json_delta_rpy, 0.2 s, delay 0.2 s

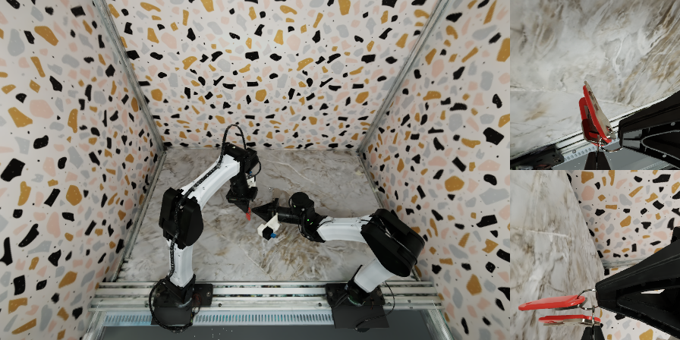R 256 54 161, 26 94 -21, 30 12 95, 2. L 252 88 173, -27 -19 -95, -25 -93 26, 2. Camera -144 77 874, 64 -3 -76, -1 -100 3

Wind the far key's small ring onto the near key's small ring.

{"right": {"position": {"x": 1.9, "y": 0.9, "z": -0.7}, "grip": 0.00}, "left": {"position": {"x": -0.6, "y": -0.8, "z": 0.3}, "rotation": {"roll": -0.4, "pitch": 0.2, "yaw": -0.2}, "grip": 0.00}}
